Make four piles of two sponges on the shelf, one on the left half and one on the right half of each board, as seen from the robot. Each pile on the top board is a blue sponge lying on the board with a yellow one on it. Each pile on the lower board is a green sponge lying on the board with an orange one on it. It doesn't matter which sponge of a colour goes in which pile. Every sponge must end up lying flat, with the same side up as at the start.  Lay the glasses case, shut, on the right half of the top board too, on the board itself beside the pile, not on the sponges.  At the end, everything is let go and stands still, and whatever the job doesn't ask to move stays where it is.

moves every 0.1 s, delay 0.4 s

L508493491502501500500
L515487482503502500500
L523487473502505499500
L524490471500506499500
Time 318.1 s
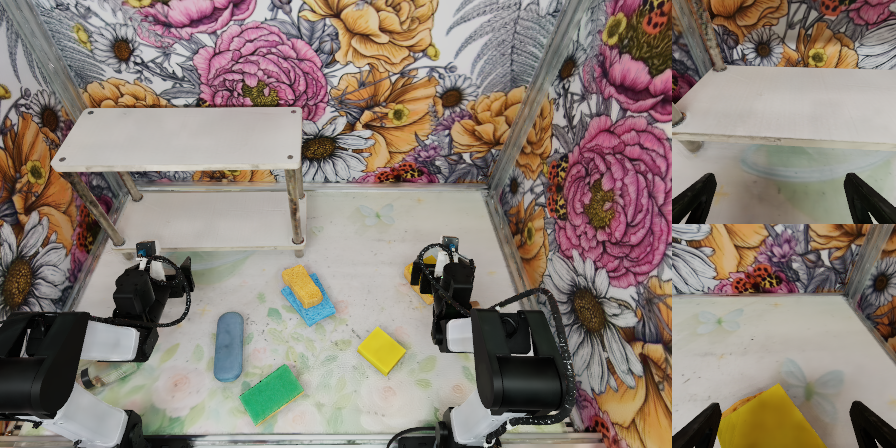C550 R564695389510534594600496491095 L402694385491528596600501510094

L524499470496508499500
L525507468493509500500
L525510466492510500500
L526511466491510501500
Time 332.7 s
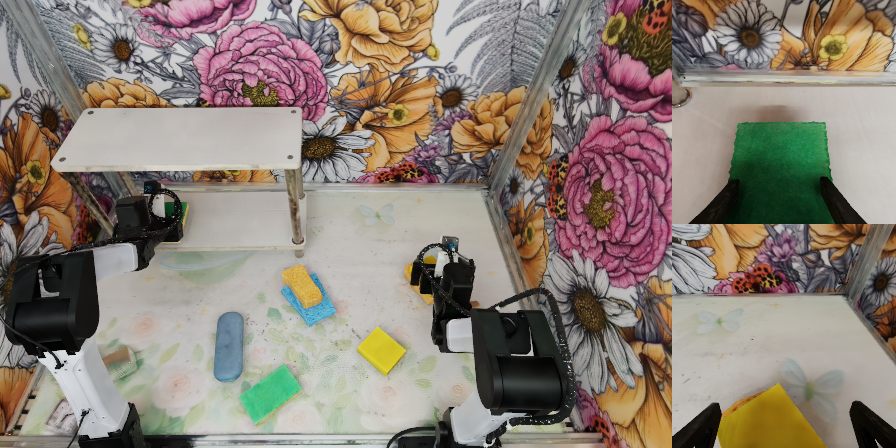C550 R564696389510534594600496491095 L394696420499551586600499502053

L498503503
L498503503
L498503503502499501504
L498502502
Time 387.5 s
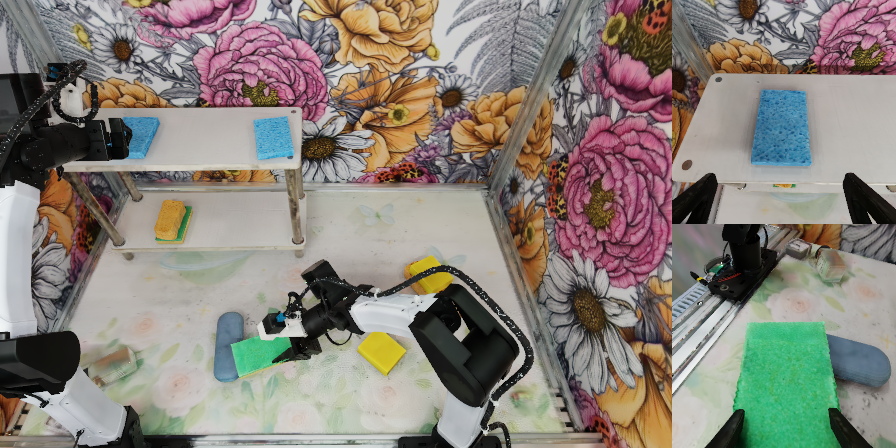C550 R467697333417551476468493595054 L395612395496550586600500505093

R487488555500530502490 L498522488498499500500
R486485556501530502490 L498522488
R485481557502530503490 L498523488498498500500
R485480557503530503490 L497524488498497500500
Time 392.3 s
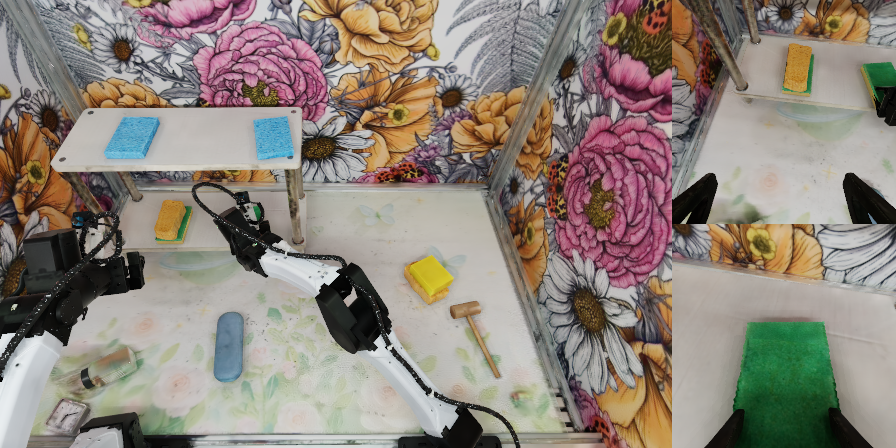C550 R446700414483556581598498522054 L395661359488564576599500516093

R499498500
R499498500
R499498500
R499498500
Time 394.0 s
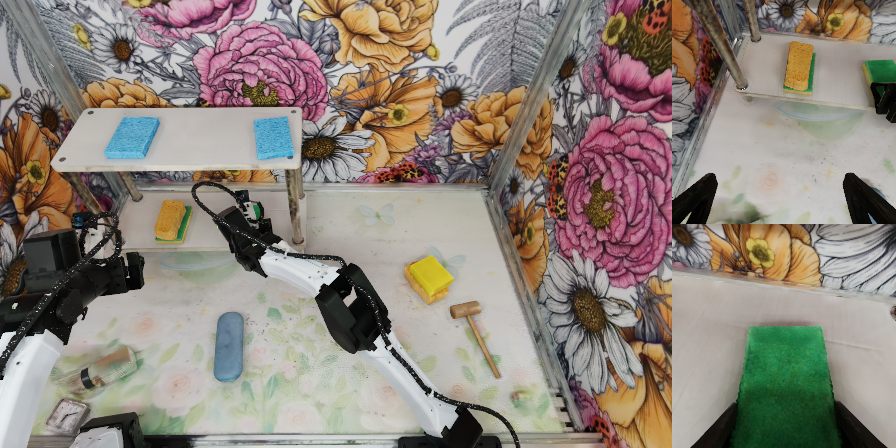C550 R446699415483554582598499521093 L395661359488564576599499516093

R503491493500500500500 L507498498502501501500
R504476488501501501500 L514495497504501501500
R505467486501501502500 L516494496505501501500
R507449478504503506500 L524497497506505500500
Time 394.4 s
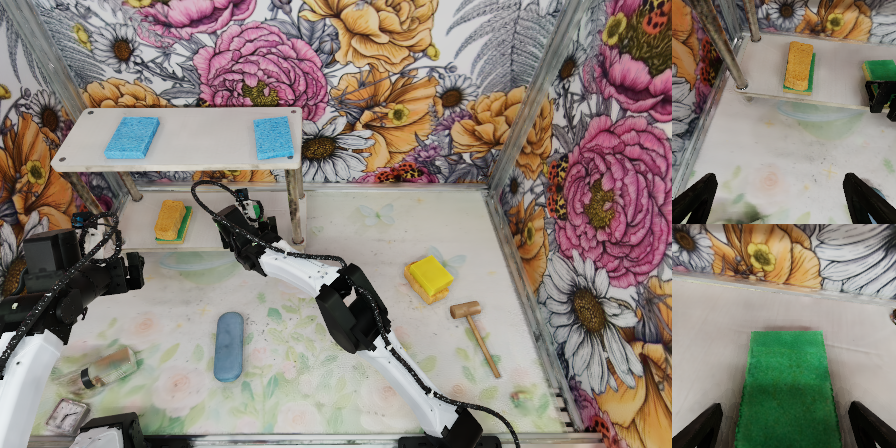C550 R446698416482554583598499521093 L395661359488564576599499516093

R508437470507505508500 L527501498505508500500
R507440471507506509500 L526503500505508500500
R508447471509507510500 L530504502505512500500
R514459470509508511500 L534505504505516500500
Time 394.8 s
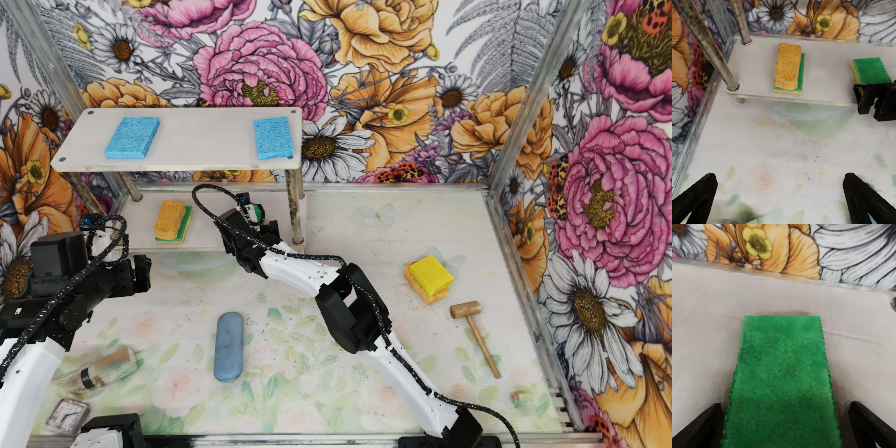C550 R447700413484556581598497521093 L400661358492562578599500511093

R525472470507508509500 L539508505504521500500
R529472472508508510500 L543510505504525501500
R533467478509505510500 L546509505505527501500
R537464482510503510500 L548508504505528500500
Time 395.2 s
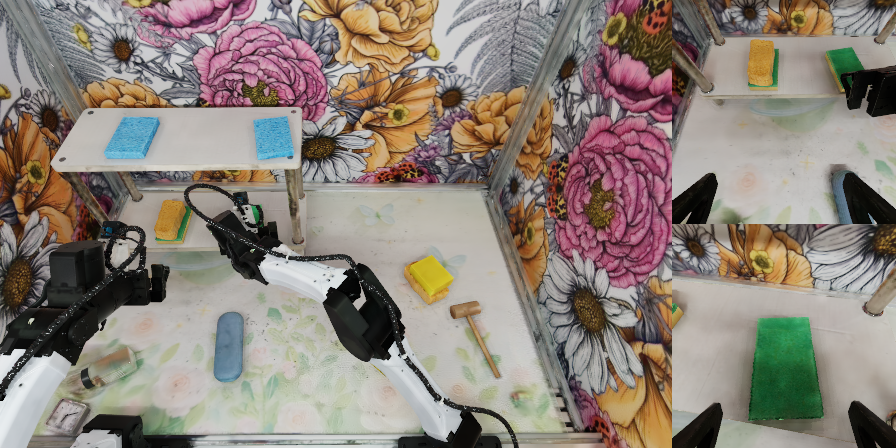C550 R449690404484553583598500518093 L409664357501562579600499499093

R539464486510501510500 L548505503506527500500
R540466489510499509500 L547503502507527499500
R530470495508499507500 L536500502507521499500
R532474497507497506500 L535500501506520499500
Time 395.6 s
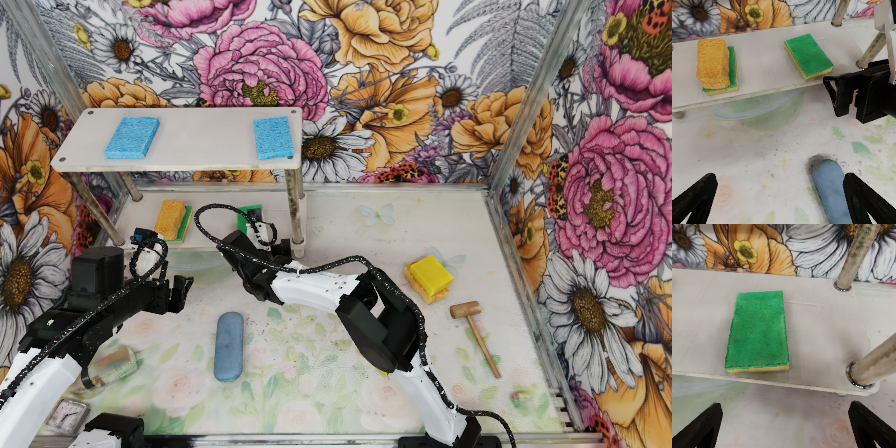C550 R460691392487552585599501515093 L422670357521562576596500473093

R533477495507495505500 L537500501506522499500
R529482493505495504500 L534500500506519499500
R530480493506495504500 L535503499505520498500
R530479493506494504500 L538503498506522498500
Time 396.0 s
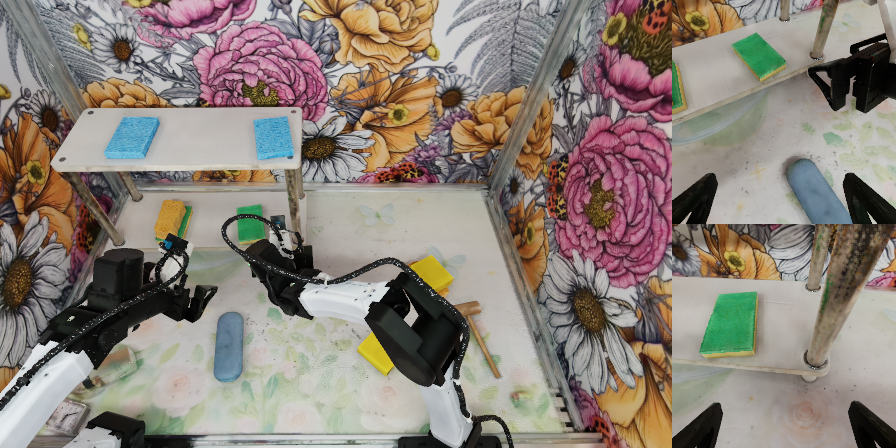C550 R471687389486547587599503515093 L433673357537560570588500453093

R527483492505494503500 L533501498505519498500
R530483493505494503500 L535502497505521498500
R531484492506493504500 L537502496505523498500
R526487491505494503500 L532501497505520498500
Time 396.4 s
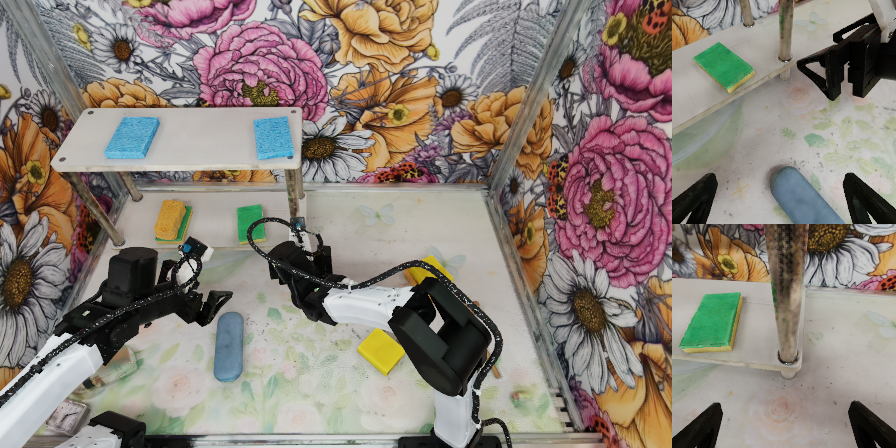C550 R481687387484546587598502517093 L441675357548560564580500440093

R529487492505494503500 L534501496505521498500
R529486492506493503500 L537498495505523497500
R525488491505494503500 L533497496505520497500
R529488491505494502500 L535496496505521496500
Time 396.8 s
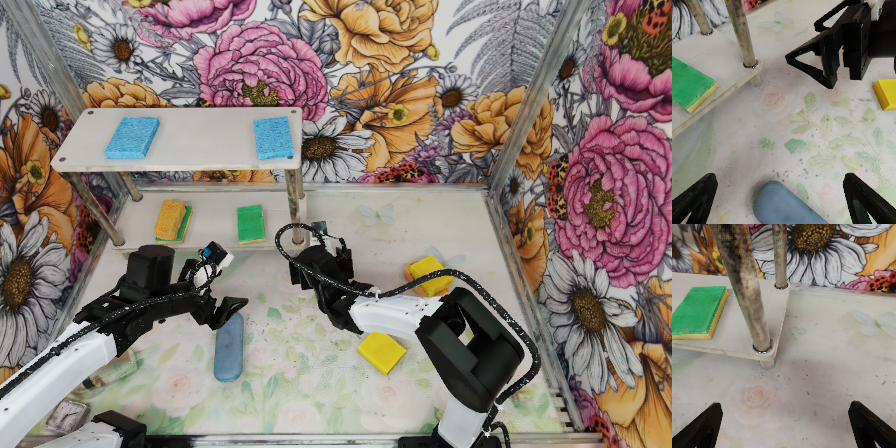C550 R493687385481546587598501521093 L450678356560560554567500426093

R528488490506492502500 L538492497506523495500
R524490490505493502500 L534490498506520495500
R529491490505493502500 L536493497505521495500
R528490490505491502500 L537494495505523495500
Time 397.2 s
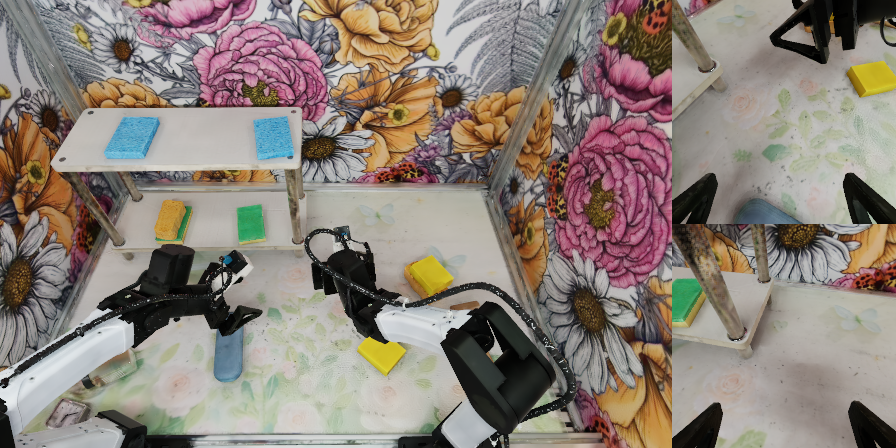C550 R504687382478545587597501524093 L459684354569561540551498414093

R524492490504492502500 L533493496504520496500
R526491490505492501500 L535495495504522495500
R526492488505490501500 L538495494504524495500
R521495487504491501500 L533495494504521495500
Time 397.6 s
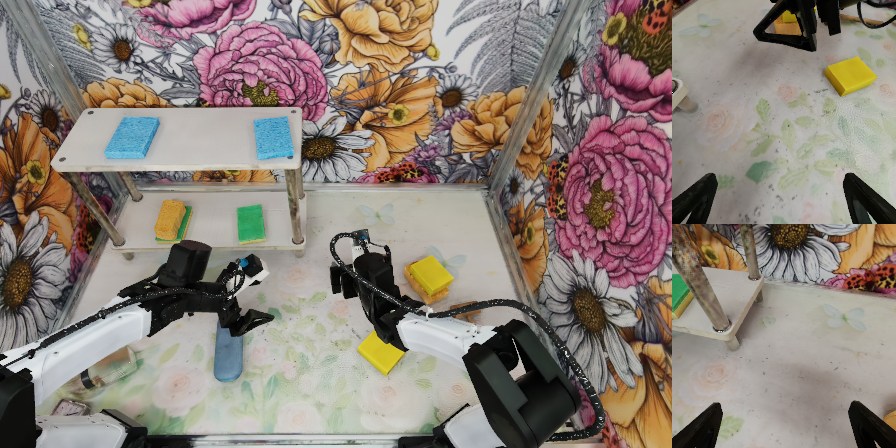C550 R514687380476545586596500527093 L467686354575560528537497407093

R525494488505491501500 L535497492503522495500
R525494487505489500500 L535499489502523495500
R519496488504490500500 L531498491501520496500
R522497487504490500500 L532501488500522496500
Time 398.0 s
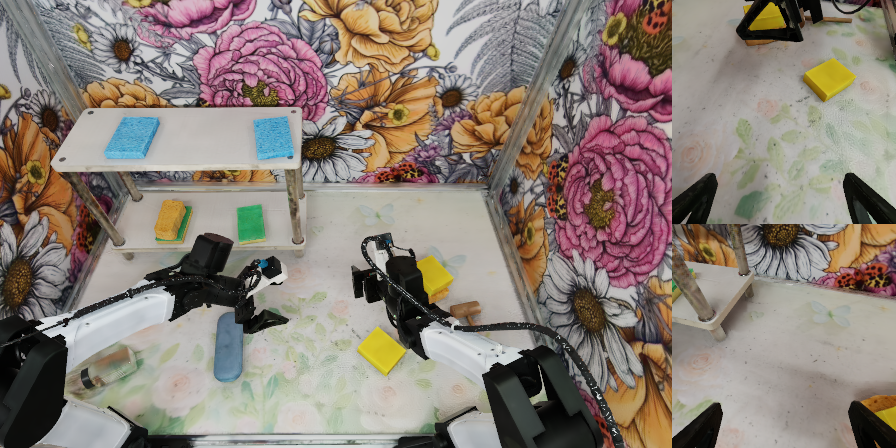C550 R525687379474544586596500529093 L476687354580558514518498402093

R522500485503488500500 L533502486499524497500
R518503485502490500500 L529501487499520497500
R520506484501490500500 L530504485498522497500
R518509483500487500500 L529505483497523497500
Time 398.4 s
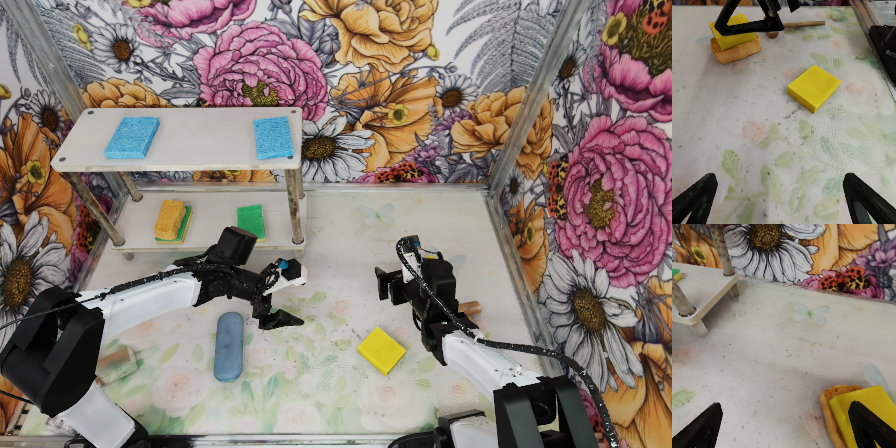C550 R537685377471541586594499533093 L486689354583556499499500400093

R516509485499489500500 L525503486497520497500
R517508484499489501500 L526504483496521497500
R514509483499487501500 L525504480496522498500
R522507484500488502500 L530504482496523497500
